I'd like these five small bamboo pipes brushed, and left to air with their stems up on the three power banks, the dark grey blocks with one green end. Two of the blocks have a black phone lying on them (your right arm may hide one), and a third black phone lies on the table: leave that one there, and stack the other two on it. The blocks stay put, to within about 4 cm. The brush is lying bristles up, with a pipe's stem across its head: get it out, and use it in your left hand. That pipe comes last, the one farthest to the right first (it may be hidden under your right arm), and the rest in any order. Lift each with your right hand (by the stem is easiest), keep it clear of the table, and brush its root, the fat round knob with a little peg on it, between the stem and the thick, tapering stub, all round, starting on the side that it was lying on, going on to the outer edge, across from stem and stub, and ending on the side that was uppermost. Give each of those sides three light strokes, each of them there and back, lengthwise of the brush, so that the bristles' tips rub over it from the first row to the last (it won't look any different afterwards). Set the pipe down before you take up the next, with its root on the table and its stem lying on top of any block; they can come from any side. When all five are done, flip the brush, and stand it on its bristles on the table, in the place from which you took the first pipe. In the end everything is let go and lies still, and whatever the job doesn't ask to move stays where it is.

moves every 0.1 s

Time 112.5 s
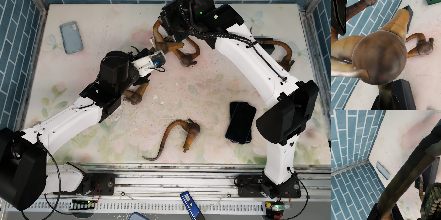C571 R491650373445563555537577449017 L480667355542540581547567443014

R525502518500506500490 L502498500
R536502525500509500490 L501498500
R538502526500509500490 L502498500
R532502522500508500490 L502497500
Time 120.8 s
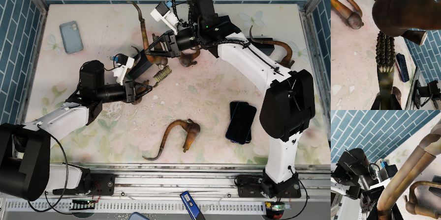C571 R478654347405526481505570572017 L481680332589536529545421458014

R473501469500491500490 L500488502502501498490
R477501473500492500490 L500492500
R493501492500497500490 L500495499
R505502507500502500490 L500496500
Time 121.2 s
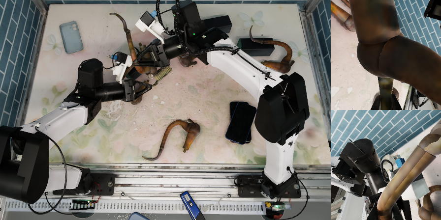C571 R471654339407526474499569572017 L481678332589535529544421457014

R517501522500506500490 L500497501
R526502531500508500490 L500498501
R527502531499508500490
R523502525499507499490
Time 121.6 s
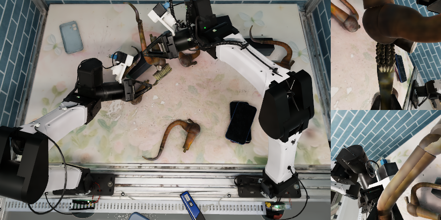C571 R479653349405526483506569572017 L481678332590534528544421457014

R507502506499502499490
R494502492499498499490
R480502477499493500490 L499499502
R472502467499491500490
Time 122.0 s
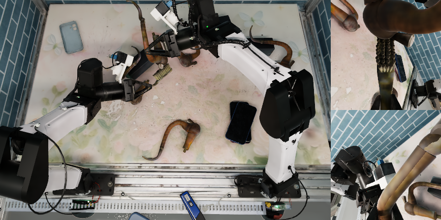C571 R478654348405526482505569572017 L481678332590534528543421457014

R473502467499491500490
R478502472499492499490
R494502491499497499490
R506502505499501499490
